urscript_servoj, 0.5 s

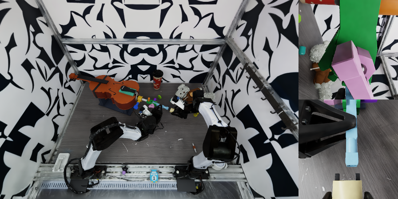R joints -5 89 67 -52 -46 -65, 332 -210 166, 26 70 -67, 92 -38 -3, 33. L joints -59 123 65 58 -37 -88, 366 -123 169, 92 -39 -1, -1 -3 100, 13. Camera -137 -39 897, 61 -1 -79, 0 -100 1
servoj([-0.0808, 1.5565, 1.1756, -0.9033, -0.7961, -1.1339]) # right
rq_move(160) # right
servoj([-1.0331, 2.1391, 1.1423, 1.0126, -0.6392, -1.5364]) # left
rq_move(217) # left

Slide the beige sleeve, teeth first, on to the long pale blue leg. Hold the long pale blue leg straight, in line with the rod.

servoj([-0.0446, 1.5711, 1.1936, -0.8696, -0.7709, -1.0700]) # right
rq_move(255) # right
servoj([-1.0331, 2.1391, 1.1419, 1.0144, -0.6396, -1.5364]) # left
rq_move(255) # left
